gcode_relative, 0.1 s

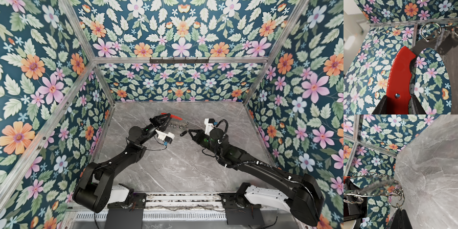R 286 -38 250, 71 63 -31, 9 -51 -86, 1. L 327 79 327, 56 -79 26, 21 -17 -96, 29. Camera -120 61 894, 63 0 -77, 0 -100 -1

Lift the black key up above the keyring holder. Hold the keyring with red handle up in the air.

T1 G91 G1 X0.3 Y-0.2 Z0.5 A0.0 B0.0 C0.0 S0.0
T2 G91 G1 X0.0 Y0.0 Z0.0 A0.0 B0.0 C0.0 S0.0
